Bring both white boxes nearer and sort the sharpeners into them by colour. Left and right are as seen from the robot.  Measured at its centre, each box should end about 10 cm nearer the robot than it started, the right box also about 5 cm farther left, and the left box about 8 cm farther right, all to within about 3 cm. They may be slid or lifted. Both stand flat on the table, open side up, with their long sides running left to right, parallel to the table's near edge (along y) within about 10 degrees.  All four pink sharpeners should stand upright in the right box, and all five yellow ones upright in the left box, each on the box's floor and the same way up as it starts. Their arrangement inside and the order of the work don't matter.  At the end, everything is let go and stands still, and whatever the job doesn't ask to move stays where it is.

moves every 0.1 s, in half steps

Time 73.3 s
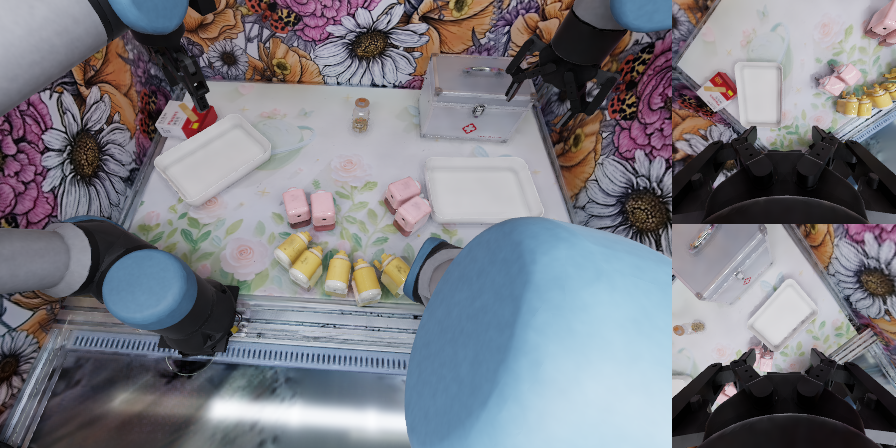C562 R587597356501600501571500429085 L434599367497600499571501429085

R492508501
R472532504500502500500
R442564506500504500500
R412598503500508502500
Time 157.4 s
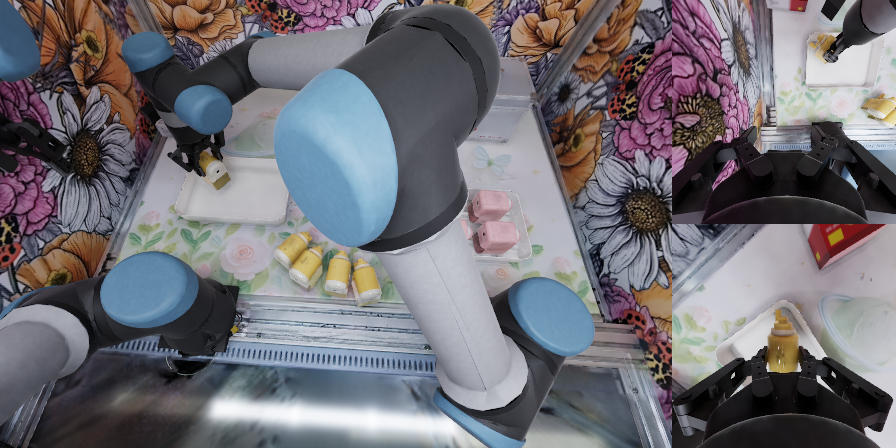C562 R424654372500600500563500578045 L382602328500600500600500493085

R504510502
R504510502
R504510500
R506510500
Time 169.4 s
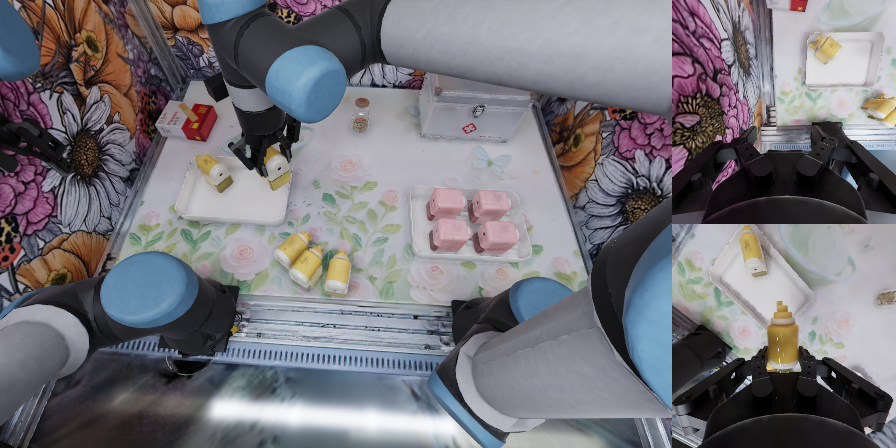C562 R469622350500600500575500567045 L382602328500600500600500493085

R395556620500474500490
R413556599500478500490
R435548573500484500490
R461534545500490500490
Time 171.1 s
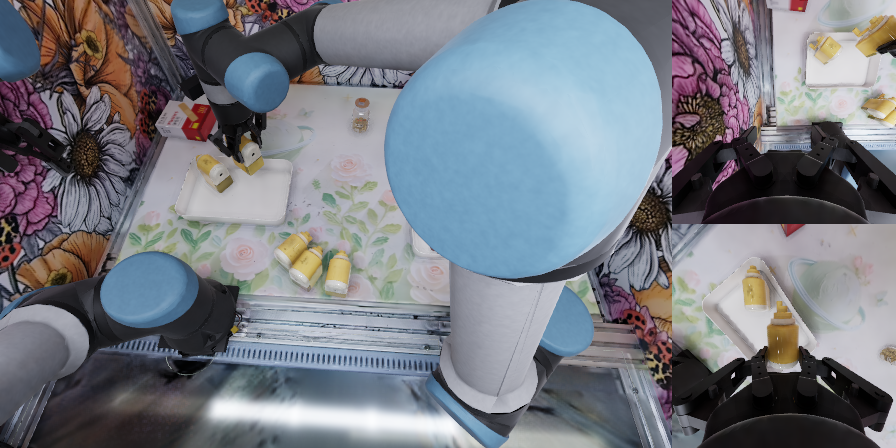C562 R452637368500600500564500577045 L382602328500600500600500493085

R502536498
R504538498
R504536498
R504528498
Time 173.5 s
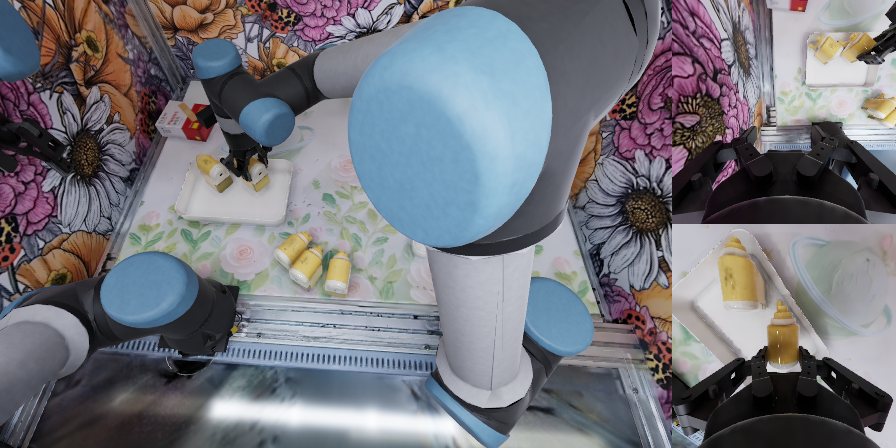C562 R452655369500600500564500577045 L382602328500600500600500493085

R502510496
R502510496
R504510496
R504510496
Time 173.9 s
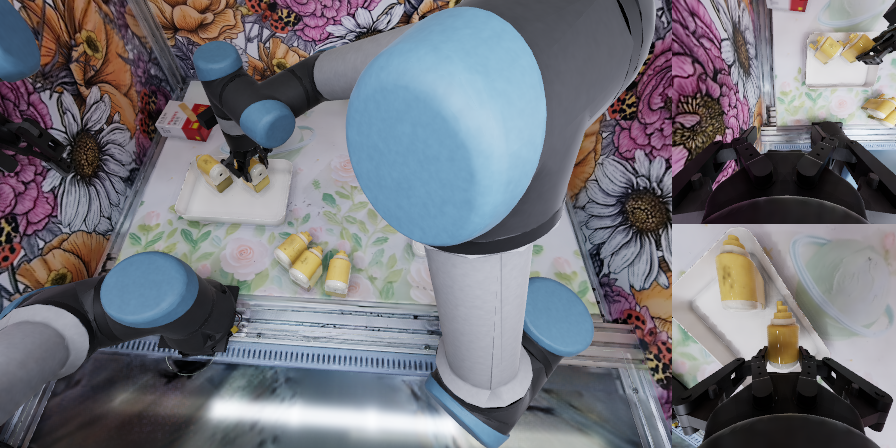C562 R452656369500600500564500577045 L382602328500600500600500493085

R504510496
R502508496
R502506496
R502506496
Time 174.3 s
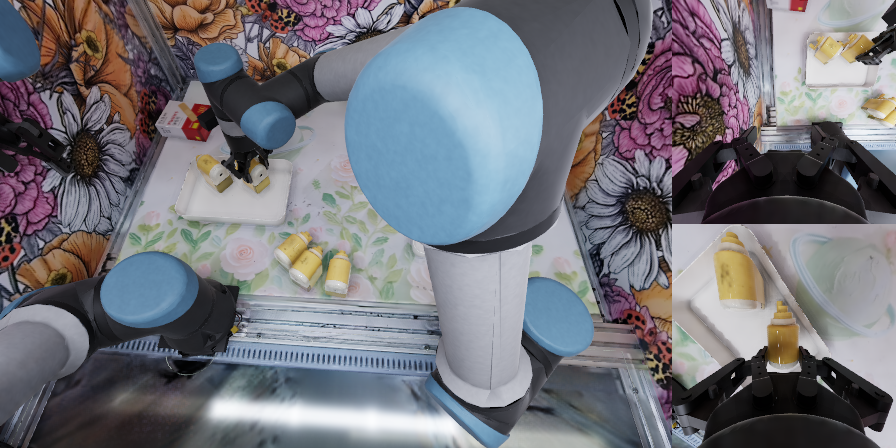C562 R452656369500600500564500577045 L382602328500600500600500493085

R502504498
hold
hold
hold
R500500498500500500514
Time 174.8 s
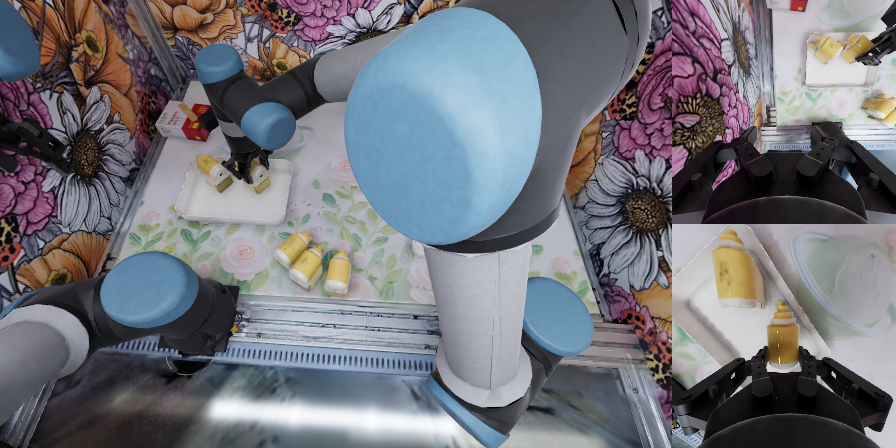C562 R452657368500600500564500577045 L382602328500600500600500493085

R500500498500500500508
R500496500500500500508
R500492500500498500505
R500458500
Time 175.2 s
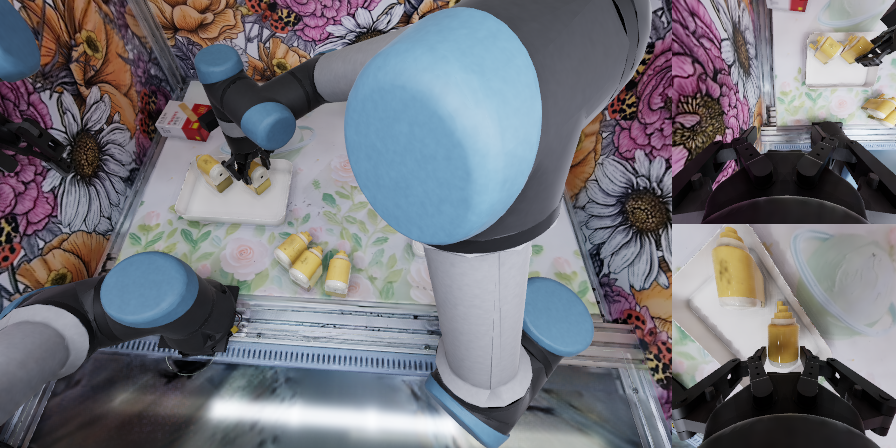C562 R453656368500600500564500577053 L382602328500600500600500493085

R498426500
R522404470500516500500
R546410440500532500500
R538440449502528502500
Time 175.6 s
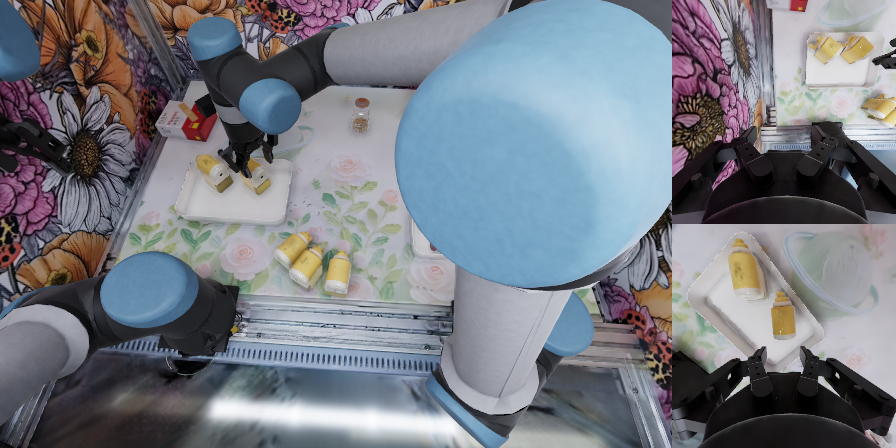C562 R458642362501600499572500569052 L382602328500600500600500493085

R514472479502512502500
R498494498
R500494498
R498494498
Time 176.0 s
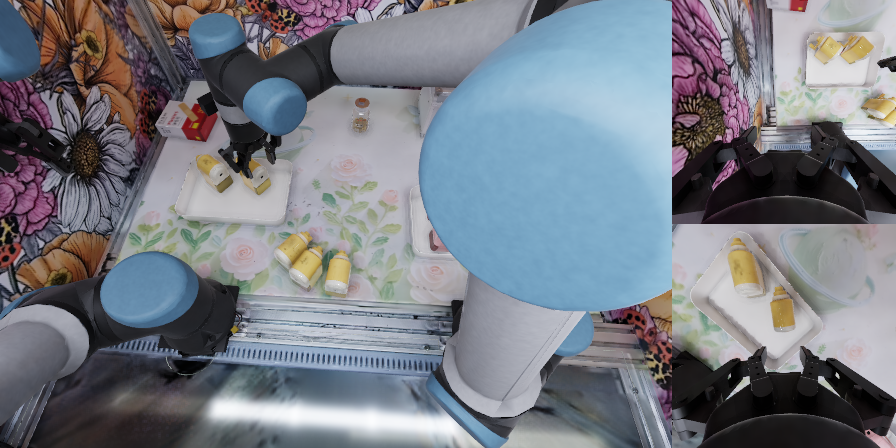C562 R459641360500600500574500567052 L382602328500600500600500493085

R498494500
R498496500
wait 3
R504496494500502500500
R512494479500510500500
R527490458500520500500
R543490435500530500500
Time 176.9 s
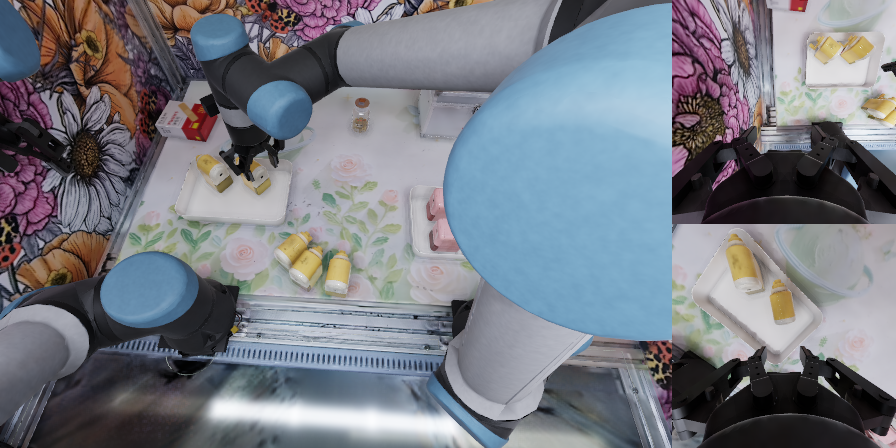C562 R462639356500600500579500561052 L382602328500600500600500493085

R558490415500536500500
R569492399500542500500
R578496390500548500500
R584502383500552500500
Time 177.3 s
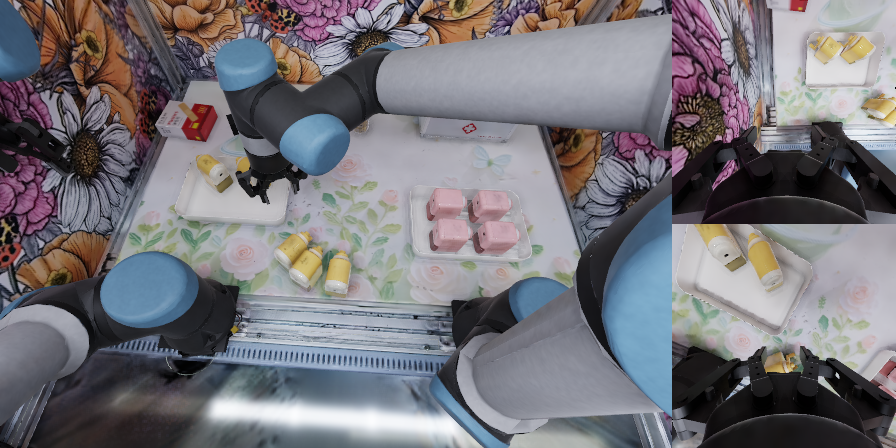C562 R474637337500600500593500537052 L382602328500600500600500493085

R589510381500554500500
R591518381500554500500
R590524389500552500500
R585530397500548500500
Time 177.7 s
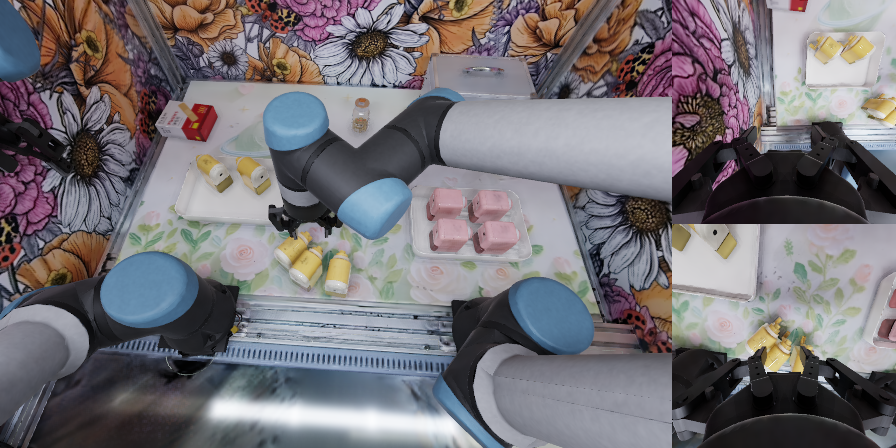C562 R491640316500600500600500504052 L382602328500600500600500493085

R576532410500542500500
R563530425500534500500
R548526444500526500500
R530518466500516500500
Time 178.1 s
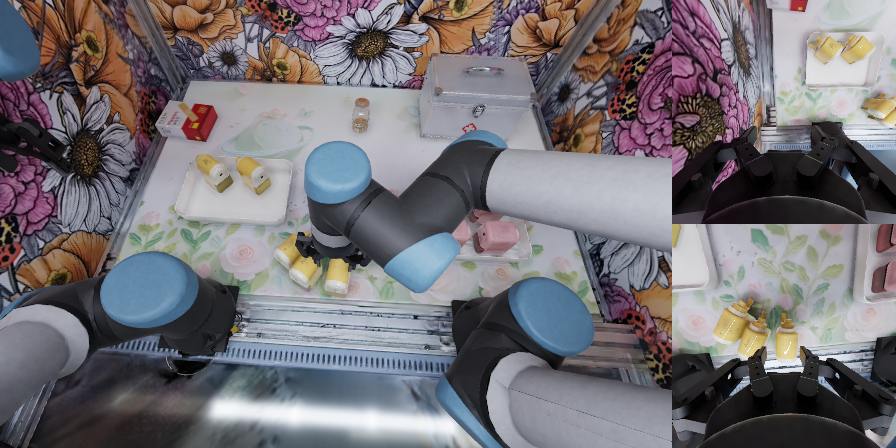C562 R501645304500600500599500483052 L382602328500600500600500493085

R515510485500508500500
R504504496
hold
R502504498
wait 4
R500510500
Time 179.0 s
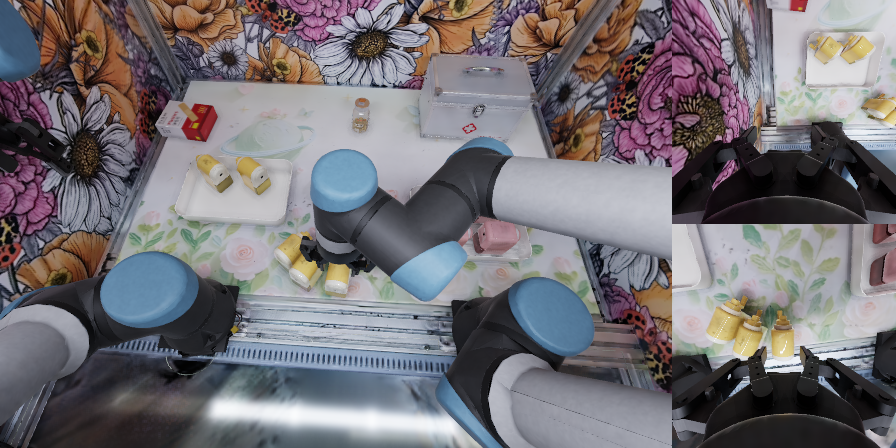C562 R503646302500600500598500481052 L382602328500600500600500493085

R500518500
R500522500
R500522500
R500520500
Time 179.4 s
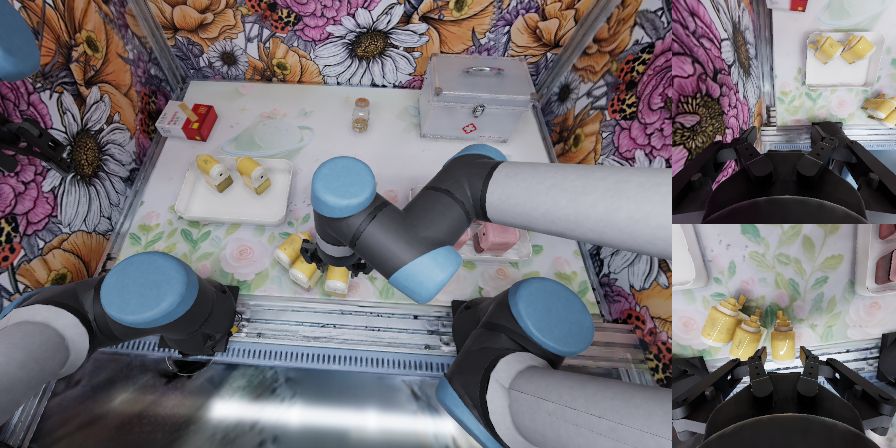C562 R502649303500600500598500481052 L382602328500600500600500493085

R502518500
R502516498
R502516498500498500500
R500514500
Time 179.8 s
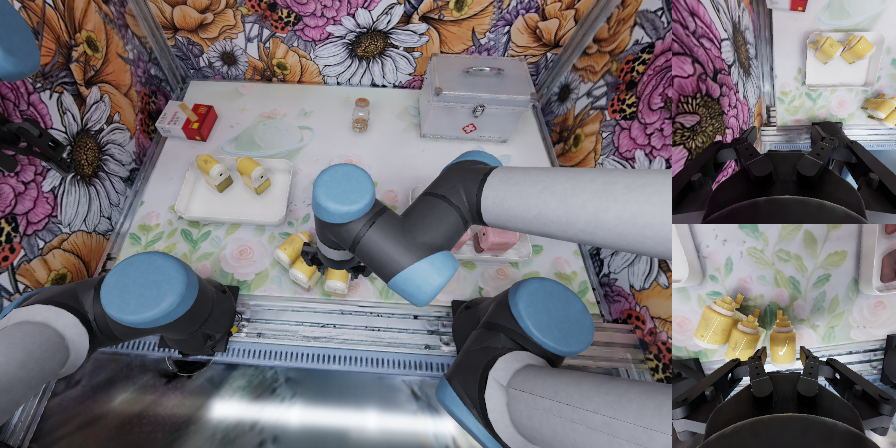C562 R502652302499600500598501481052 L382602328500600500600500493085

R500512500
R500512500
R502512500
R502510500
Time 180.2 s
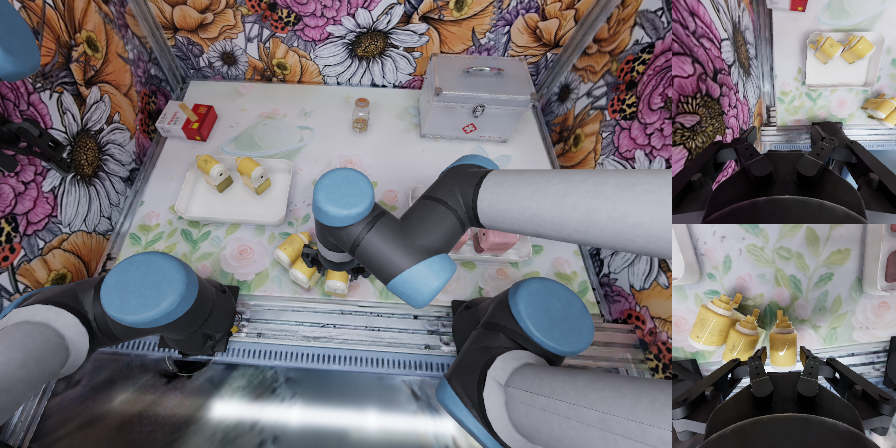C562 R502654302499600501598501481052 L382602328500600500600500493085

R500508500
R500508500
R500508500
R502508500
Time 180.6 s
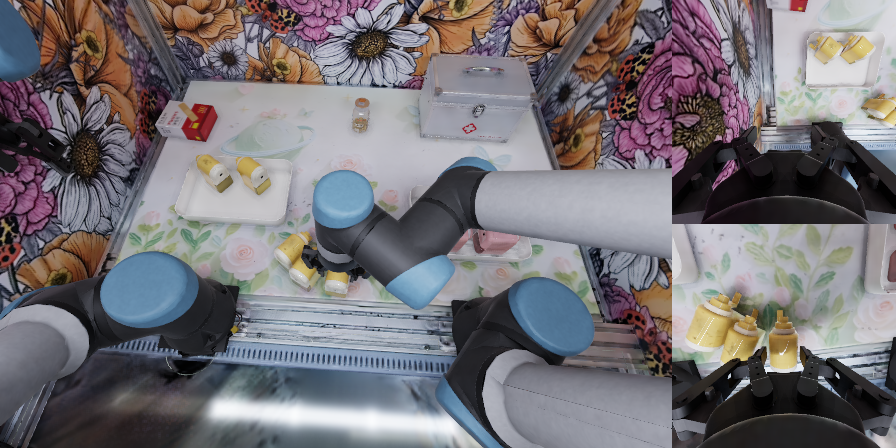C562 R502655302499600501598501481052 L382602328500600500600500493085

R502506500
R502506500
R500506500
R500508500
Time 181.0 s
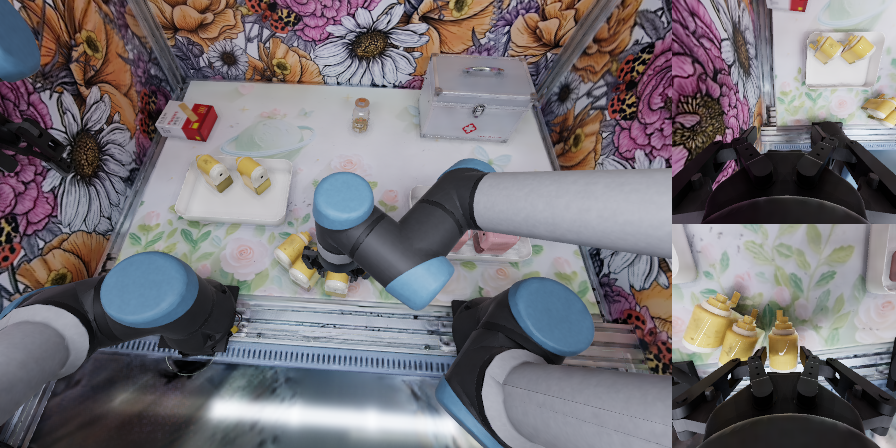C562 R502656302499600501598501481052 L382602328500600500600500493085

R500508500
R502508500
R502506500
R500506500
